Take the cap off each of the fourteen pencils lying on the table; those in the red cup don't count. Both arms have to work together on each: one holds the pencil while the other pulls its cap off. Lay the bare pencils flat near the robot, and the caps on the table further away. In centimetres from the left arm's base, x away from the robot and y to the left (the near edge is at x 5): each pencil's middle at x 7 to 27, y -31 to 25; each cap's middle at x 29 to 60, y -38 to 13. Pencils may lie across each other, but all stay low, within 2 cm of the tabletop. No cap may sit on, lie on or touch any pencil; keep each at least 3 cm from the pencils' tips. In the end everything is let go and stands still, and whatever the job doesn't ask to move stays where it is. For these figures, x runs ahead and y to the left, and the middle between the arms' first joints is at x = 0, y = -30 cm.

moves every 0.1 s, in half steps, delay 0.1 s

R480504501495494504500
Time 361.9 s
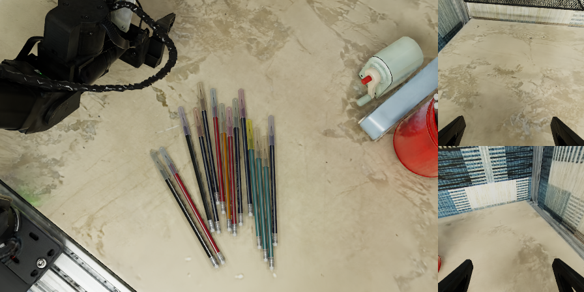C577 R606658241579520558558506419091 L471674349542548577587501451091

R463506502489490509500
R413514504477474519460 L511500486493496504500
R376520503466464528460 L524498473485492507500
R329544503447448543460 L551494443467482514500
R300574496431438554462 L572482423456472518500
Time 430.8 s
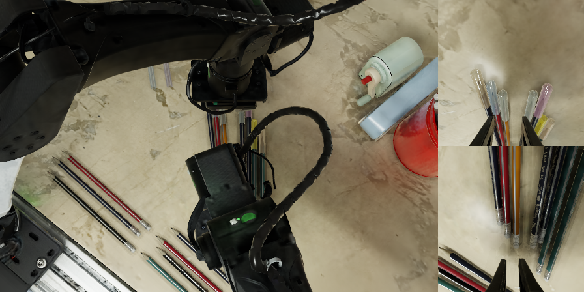C577 R503685263497599510600503506015 L501685310499599490600501503029

L507488505
L505490503
L505490503
L503492503
L501494502
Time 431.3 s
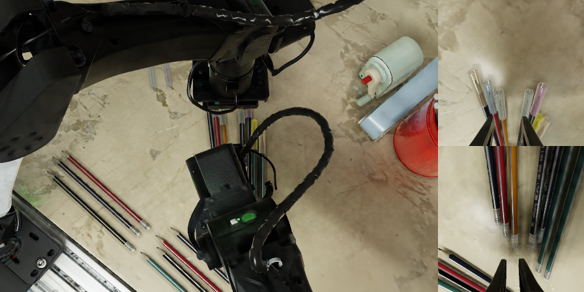C577 R503685263497599510600502505015 L502684310500600490600500504029

hold
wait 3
R503506500
R506510501500498500500
R506514501
R507518502501496502500
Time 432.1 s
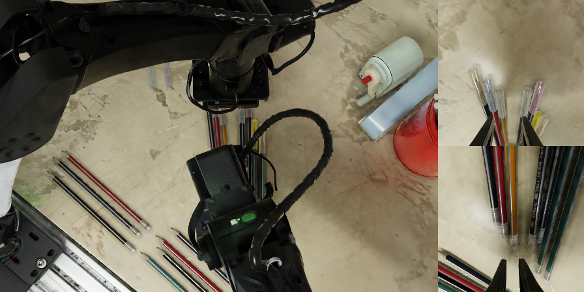C577 R504686262498600509600502505015 L502684310501600491600500504029

R504512505
R501508504
R497502505
R497500505
R497498503
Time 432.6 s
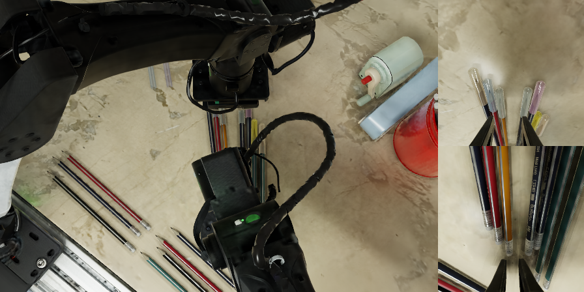C577 R504688263497600510600502505015 L502684310501600491600500504029

hold
hold
hold
R494496518
R489496534504498502500
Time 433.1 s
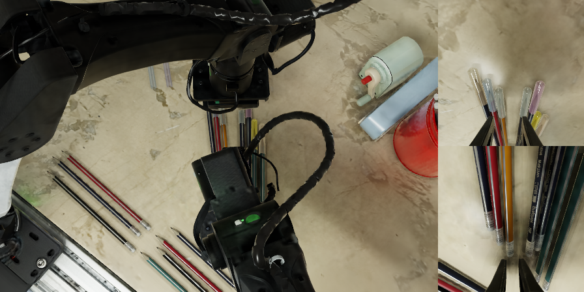C577 R504688263497600510600502507015 L502684310501600491600499504029

R488494549
R492496553
R496500539
R496504524
R496506511
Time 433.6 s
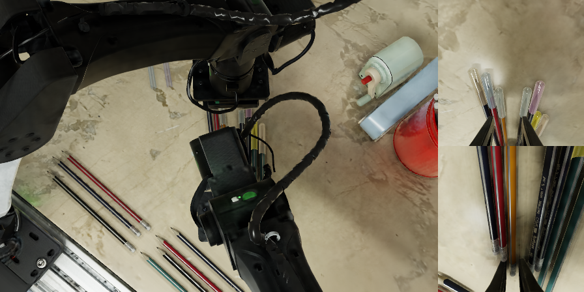C577 R503688270497599511600502508015 L502684310501600491600499504029

R496508508
R496508508501500502485
R496508508501500502485
R495488504498500501495
R496466501498500501495
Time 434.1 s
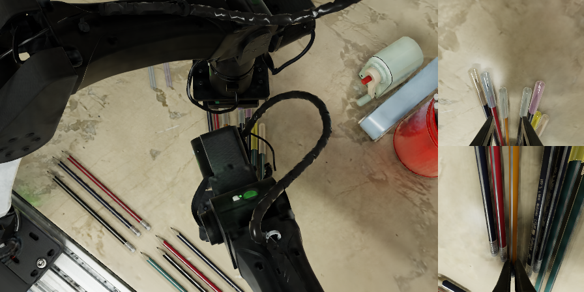C577 R504688270497599511600502508006 L502684310501600491600499504029

R496436493498500501495
R497410487
R499406483498500501495
R500402484
R499430496
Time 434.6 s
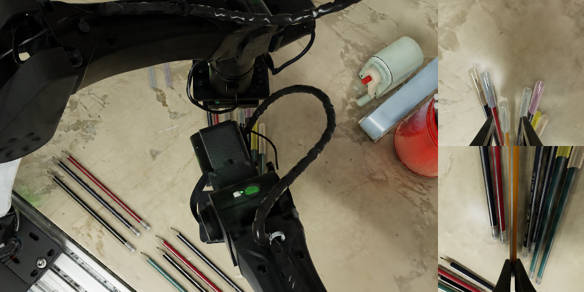C577 R504680268498600508600501508006 L502684310501600491600499504029

R499460498
R498490507
R496508514
R496508514
R493508511
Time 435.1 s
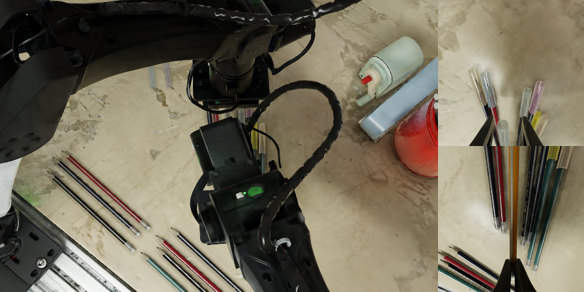C577 R504679268498600509600501508006 L502684310501600491600499504029

R497506505
R497502503
hold
hold
hold
R499496498 L500500500500500500471
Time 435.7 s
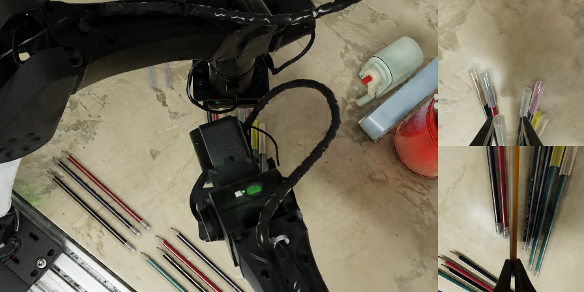C577 R504680269497600510600502508006 L502684310501600491600499504029

R500490500 L500502500500500500471
R497490500 L503500503500500500488
R498490501 L503500503499502498492
R498490501 L501500523499502498492
R498490501 L499500540499502498492
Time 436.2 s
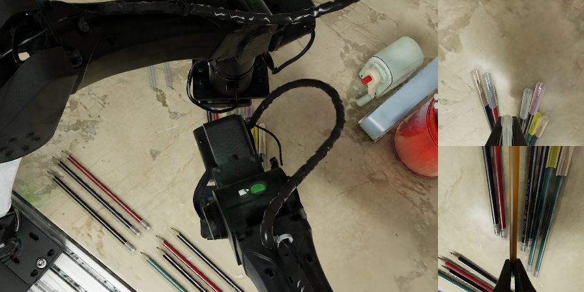C577 R504679270497599510600503506006 L502683311501600492600500504009

R498488494 L499498552
R499492480 L497504562
R484494474496488498495 L481504549495500504492
R470494470496476498495 L470498533494498505492
R429494476496446495495 L447498523494494505492
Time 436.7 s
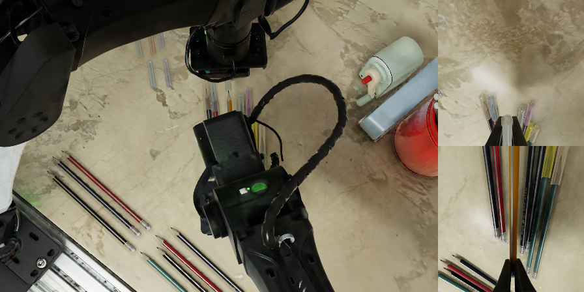C577 R502678270497599512599501512006 L499681323501600493600499506009

R394496481496420495495 L436498526494490502492
R367500498501402494495 L425506528496486501492
R360510506503394495495 L418514526496484501492
R389530503502408493495 L436534519497488500492
R415544500501424494495 L455550514497492500492
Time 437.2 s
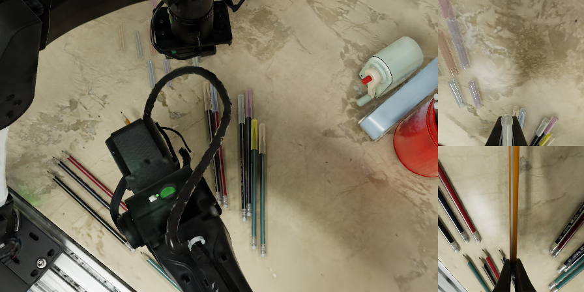C577 R477681270494599510576498565006 L485682330501600492599500517009

R456550500499452496495 L478556505
R480546504500474497495 L491556502
R492528509504488502514 L499546498497502497514
R493514511505496503509 L499538496496502498510
R495498507503498503507 L496514493496502501507
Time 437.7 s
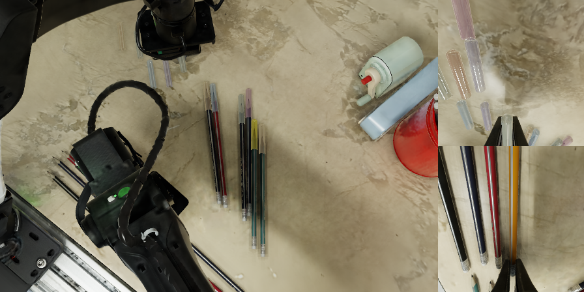C577 R474687269495600508564497576016 L484686331503600494598498518020

R498482504 L494494489494500502500
R505462503501506502500 L497468484493502504500
R513444503501514502500 L502442480494502502500
R542446501501538504500 L520444471496506501512
R568450498501562507500 L532460453496508501512
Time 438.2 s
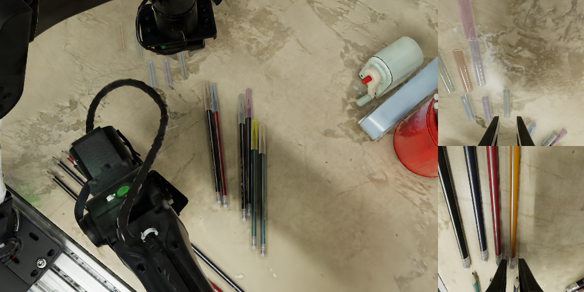C577 R476685268497600506569498573015 L486679331504600495599497516026

R600454499502586509500 L545484435493512504507
R614460500503602510500 L550502428491510505500
R602472502506600511500 L548508435493508504500
R589478505509596511500 L546516442494506505500
R557490510510572510500 L533530458492502506500
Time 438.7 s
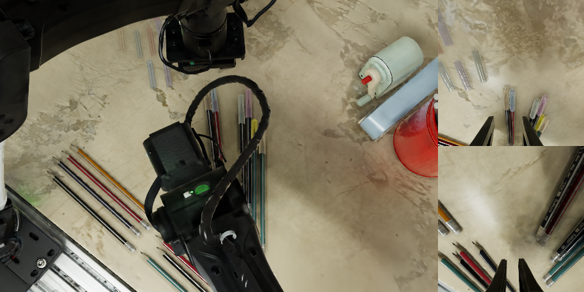C577 R498683266499600504596500529015 L496675320504600495600496506029

R532498517512552508500 L522544469492498506500
R509504521512530508500 L508554481491496508500
R501506523511518507500 L504558486492496506500
R498504520509512505500 L500554490492496506500
R497504515508508504500 L498552488492496506500
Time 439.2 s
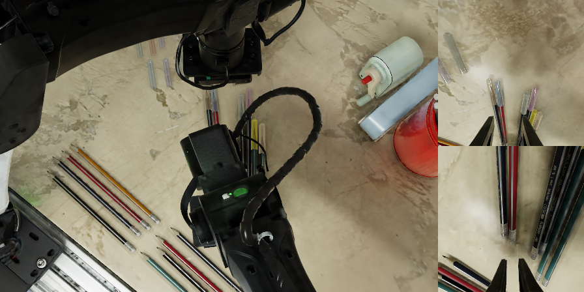C577 R501685268498600507599501511015 L500678318504600494600496505029

R499504508505508503500 L494546487492496506500
R501504504504506502500 L493542485492498506500
R503502503501506502500 L493540485492498509500
R503502503501506502500 L493538485492498509500
R503500503501506502500 L493538485492498506500
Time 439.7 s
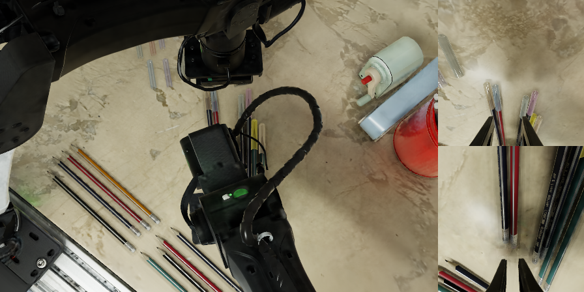C577 R501685268497600509599502511015 L500680318504600494600497505029

R501500504501506502500 L493532488492498506500
L494520492495498504500
L499508498
L500500500
hold
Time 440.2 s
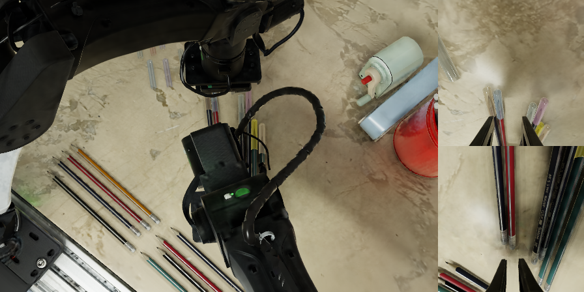C577 R501685269497600509600502508015 L500684316501600492600499506029

hold
R503506497
R504510499
R507516499502498499500
R505518503
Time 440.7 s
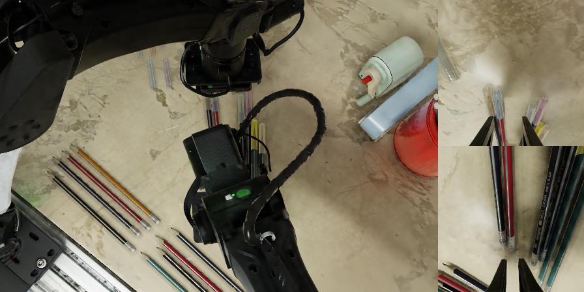C577 R502686268497600509600502508015 L500684316501600491600499506029

R501512514503496500500
R496502527506496501500
R493500542506496501500
R490496554506496501500
R491498549506494501500
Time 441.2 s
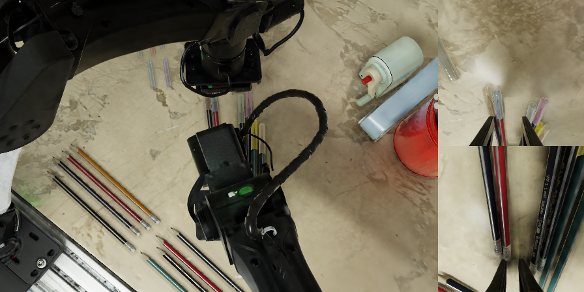C577 R502688273496599511600503507015 L500684316501600491600499506029

R495502532504494499500
R499506511
R498506510
R498506510502496499485
R499506508500496500486
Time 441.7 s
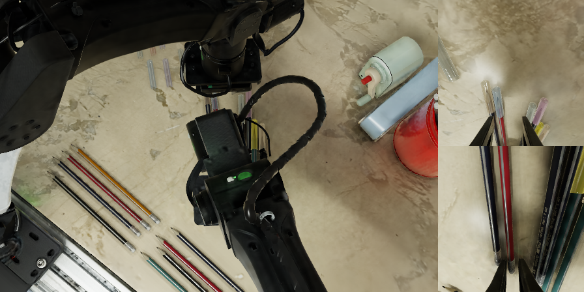C577 R502688275496599512600503507006 L500684316501600491600499506029

R498486504499496498495
R497466500499496498495
R499436496499496498495
R501412489
R501408486499496498495
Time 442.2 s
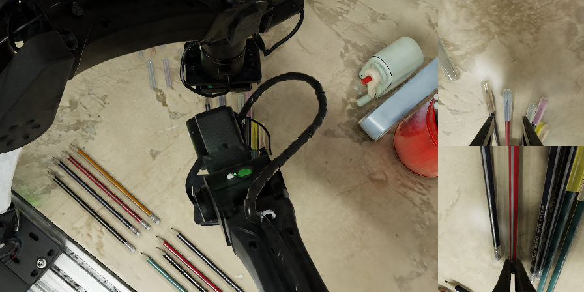C577 R502684274497600509600502507006 L500684316501600491600499506029

R501408486
R501434494
R502464499
R501492507
R498510517
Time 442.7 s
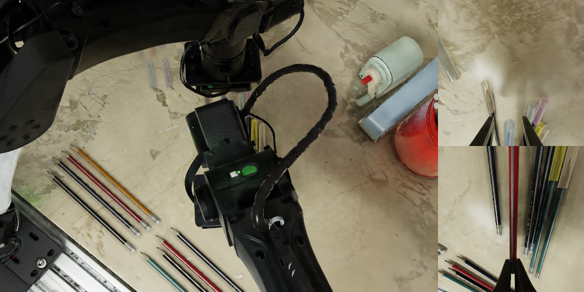C577 R503678273497600508600502507006 L500684316501600491600500506029

R497510515506496501495
R497510513
R498510507
R498510504
R498508501
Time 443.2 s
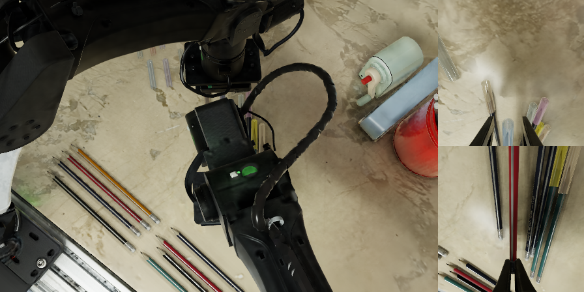C577 R502679274497599510600503507006 L499684316501600491600500506029

R500510500
R500508500
R500506500
hold
hold
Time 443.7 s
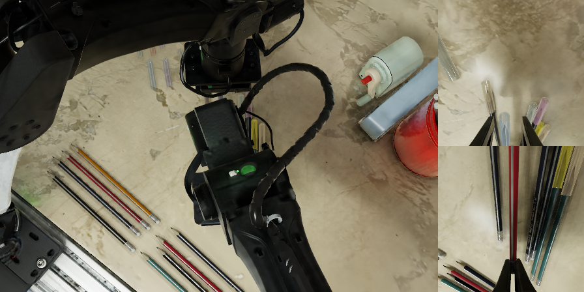C577 R502680274497600509600502509006 L499684316501600491600500506029

hold
hold
R500492500 L500500500500500500471
R500488500 L500500500500500500471
R498488501 L500500503500500500488
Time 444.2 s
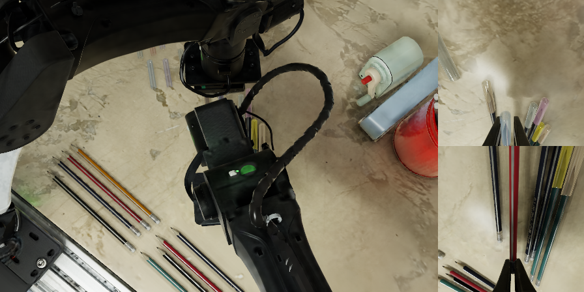C577 R503680274498600510600502509006 L499684316501600491600500507009

R498488504 L501500507500502500492
R498488504 L500498526500502500492
R498488504 L500498541500502500492
R497486497 L500496557
R500484487 L499498568
R489484486500490500495 L484498565500500500492
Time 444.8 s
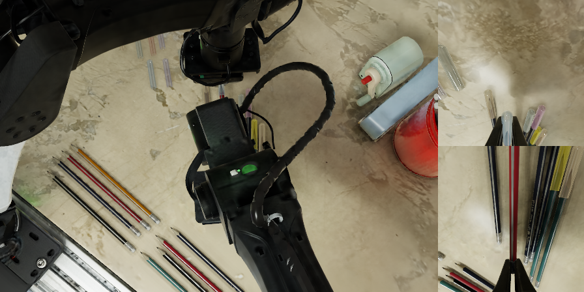C577 R503680275497599510600502509006 L499683324501600492600499508009

R477484485499480498495 L472498557
R439484485500450497495 L453500559498496501492
R406482489502424496495 L442500568500492500492
R379492498503402495495 L436504573502490499492
R374508497504392492495 L434508574502490499492
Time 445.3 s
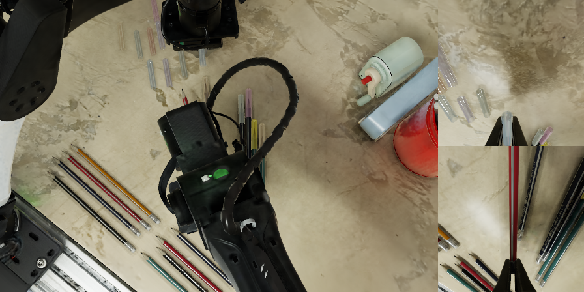C577 R490678274495599511592500539006 L489683335501600491599500514009

R404532493501408492495 L449522557502494499492
R431546492499424493495 L463534543500498500492
R468546495499454496495 L483542524
R483540504502474499495 L497548513
R490522510504488502514 L504540507500502500514
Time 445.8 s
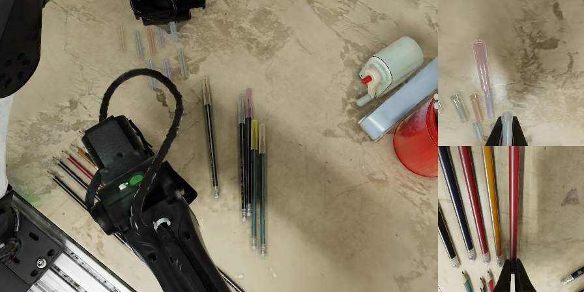C577 R477686272496600507566498575006 L480686343502600491598500518009

R494514508504494502509 L506532508502502499510
R497498503501498502507 L508504509502502499507
R500486497 L506482508
R509466498497506500500 L508454501
R513448500497512500500 L512428495
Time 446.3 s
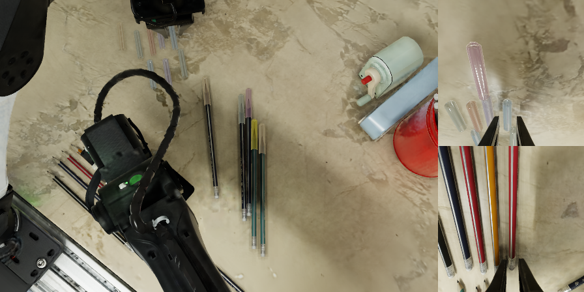C577 R476686273495600508564497576015 L480686343501599490598501518018

R533446506500536503510 L527434470503504497512
R553454508499558506510 L537446444503508497512
R579464508498584507506 L548460417503510497507
R590464509499598508500 L550478403502510499500
R581466511502598509500 L546492408502506499500
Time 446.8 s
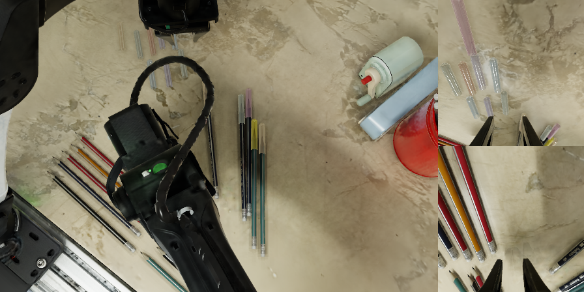C577 R487684274497600506585499552025 L487679331500599490600501510029

R570468513505594509500 L546496421503504497500
R545480514506570508500 L542504453506498495500
R528490516508550506500 L535510476506496492500
R508496516508530506500 L529516497506494492500
R503500516509518505500 L524518507506494492500
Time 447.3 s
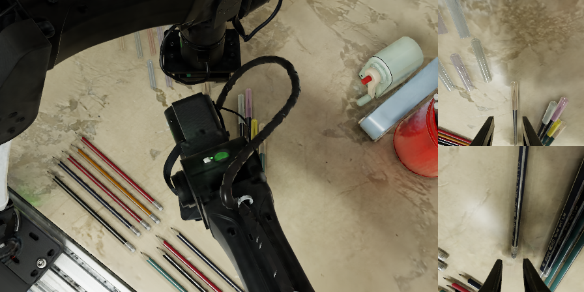C577 R498685276498600507599501513025 L492682318498599489600502505029

R499498514508512504500 L522514511506494492500
R499500508505508503500 L516514510506494495500
R499496506504506502500 L514510507505496496500
R500496503503506503500 L511508507
R500496500 L509508505
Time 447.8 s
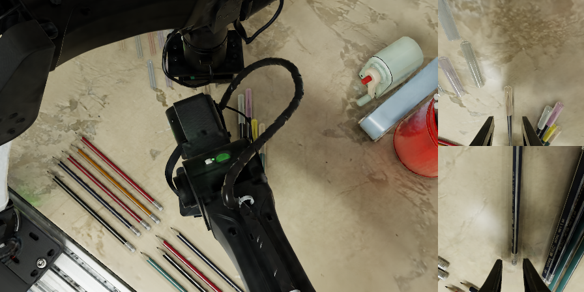C577 R497686277497600509599502512025 L494683319501600490600500507029

R500496500 L509506505
R500496500 L508506504
R500496500 L507506505
R500496500 L505506503
R500494500 L501506502
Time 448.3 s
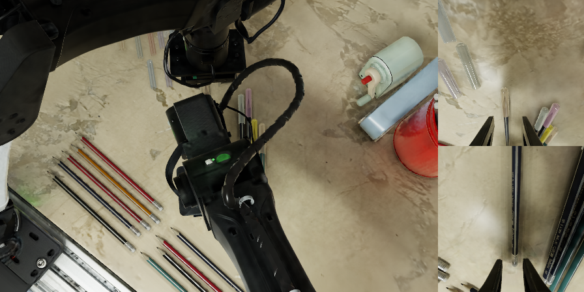C577 R497686277497600508599502510025 L495683319502600491600499508029

R500492500 L500504500
R500492500 L498504501
R498492501 L497504500
R500492503 L497504500
R500490503
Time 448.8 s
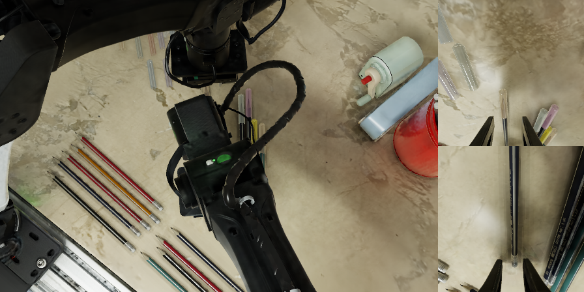C577 R497687277497600508600502509025 L495683319502600491600499508029

R500490503
R500490503
R500492503
R500494503
hold
hold
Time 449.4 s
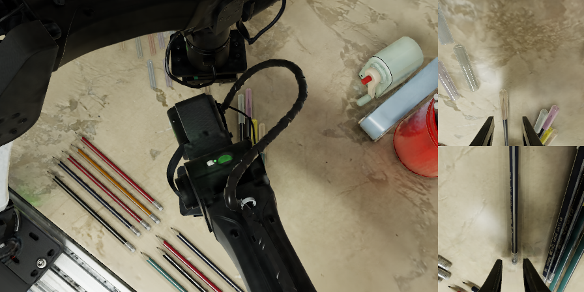C577 R497685277496599510600503509025 L495684319502600492600499508029

hold
R500506503
R500512503
R501522504
R503534503
R503540500
R503544497
R502542496
R501542494495498497500
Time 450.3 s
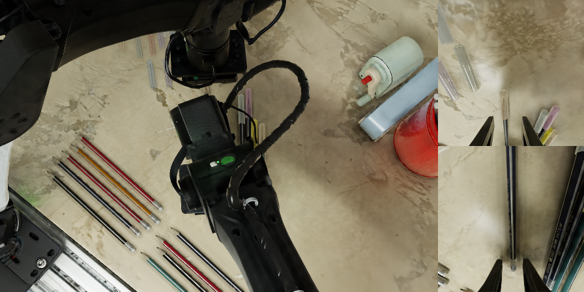C577 R497687279496599512600503508025 L495684319502600492600499508029

R502540493495498497476
R502540490493498495476
R504518486492498496491
R503494482492498496500
R504458479492498496500
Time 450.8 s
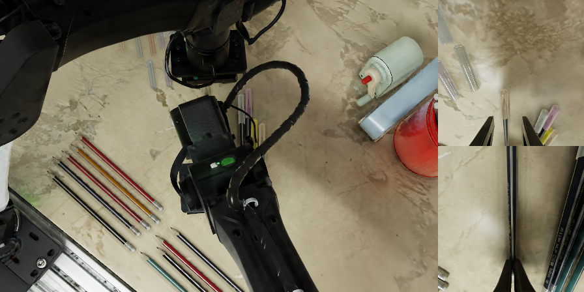C577 R497687279495599512600504508005 L495684319502600492600499508029

R502424477492498496500
R503412482
R503416487
R504458489
R504496489495500497497
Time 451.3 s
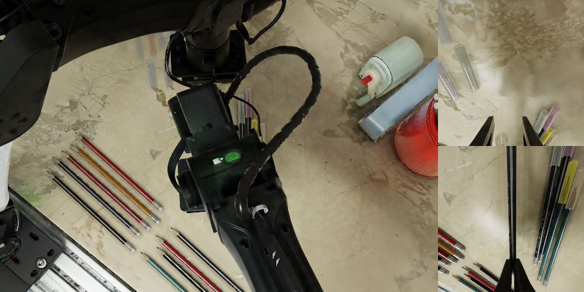C577 R498674278495599513600504508005 L495684319502600492600499508029

R502530496493500495497
R501548504495500497497
R501548504495498497497
R501548502493498498497
R500548497492498496497
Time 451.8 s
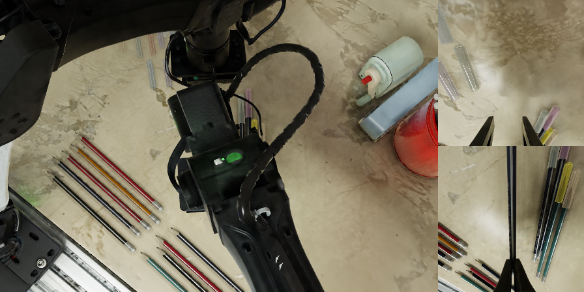C577 R498674279495599513600504508005 L495684319502600491600499508029

R501546494491498495497
R499546493491498495497
R502546493491498495497
R502538493492498496497
R502522496495498497497
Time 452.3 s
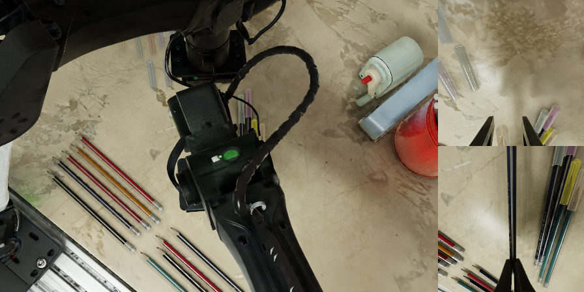C577 R498680278497600509600503509005 L495684319502600491600499508029

R500504500
R498496501
R500496503
R500496503
R500496503
R500496503
R500496503
R500496503
R500496503
R500496503
R500500503
R500504503
R500514503
R500524503
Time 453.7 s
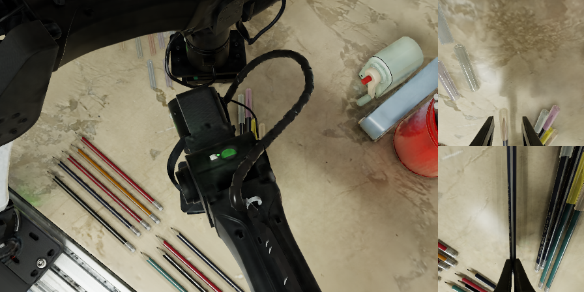C577 R498680278496599510600503509005 L495684319502600491600499508029

R502536499
R503546495
R504552489
R504548489
R504536492
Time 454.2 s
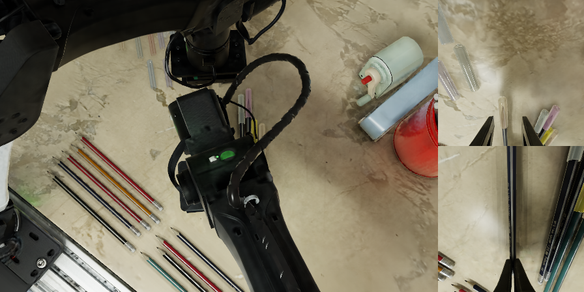C577 R497685279496599510600503509004 L495684319502600491600499508029

R504526492
R504522492497500500514
R504520489496500498511
R505506488496500498508
R504490486
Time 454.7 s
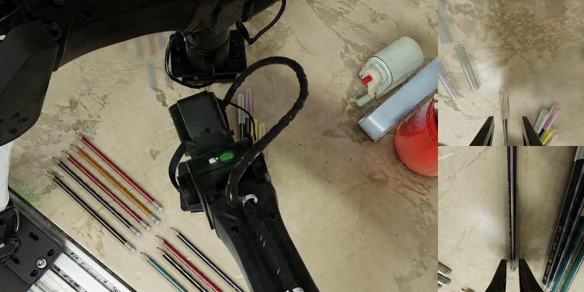C577 R497686279496599511600503509015 L495684319502600491600499508029

R504470486
R501450489
R500448490497500500492
R500456487500502500492
R498470478
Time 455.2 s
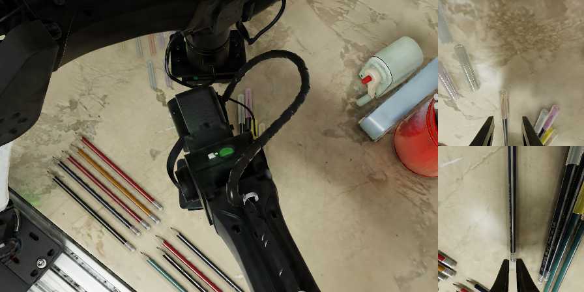C577 R497683279496599510600503509004 L495684319502600491600499508029

R495474475
R494476477500502500521
R495480475500502500521
R500492482500502500512
R504502486
